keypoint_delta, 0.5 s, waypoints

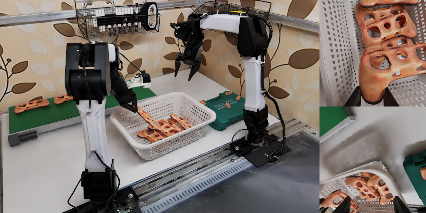R 97 451 991, -28 95 -12, 96 28 0, 57. L -103 493 798, 43 90 11, 39 -8 -92, 28. Camera 634, 0 52 85, 100 1 0

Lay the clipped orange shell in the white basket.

R518504490517512492526501522 L505525493467512501489510449
